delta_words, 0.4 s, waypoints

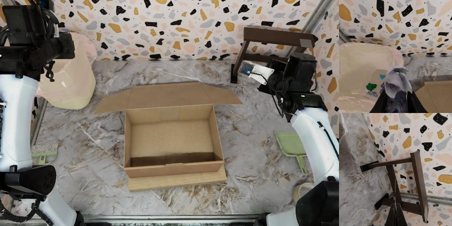R 317 583 494, -7 48 87, 32 -82 48, 0. L -316 471 505, -5 57 82, 100 4 4, 24. Camera 850, 0 87 48, 100 0 0

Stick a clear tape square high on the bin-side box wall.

R left 109 up 15 near 62 tipnear 17 ccw 21 tipleft 25 close 1 L left 101 up 10 away 54 tipaway 11 ccw 9 close 5
